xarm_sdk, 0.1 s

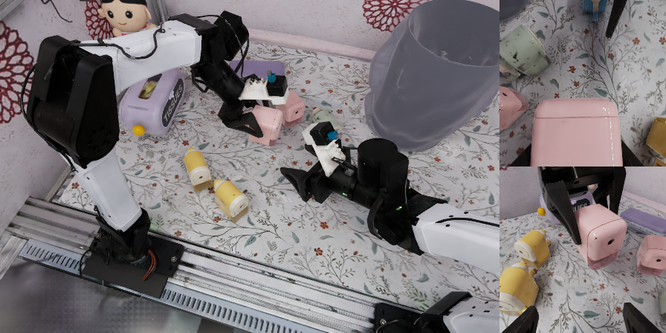R 232 8 145, 43 83 -36, 89 -46 -1, 76. L 308 109 147, 0 -62 -79, -100 5 -3, 55. Camera -134 -5 695, 50 16 -85, 28 -96 -2
right.set_servo_cartesian([232.4, 8.2, 145.5, -177.8, -69.2, 60.5])
right.set_gripper_position(717)
left.set_servo_cartesian([308.3, 109.0, 146.9, -177.7, -38.2, -94.1])
left.set_gripper_position(523)

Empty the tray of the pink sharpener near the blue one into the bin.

right.set_servo_cartesian([232.9, 14.2, 155.7, -179.9, -71.3, 63.1])
right.set_gripper_position(712)
left.set_servo_cartesian([267.1, 92.5, 184.6, -181.3, -41.4, -113.3])
left.set_gripper_position(285)
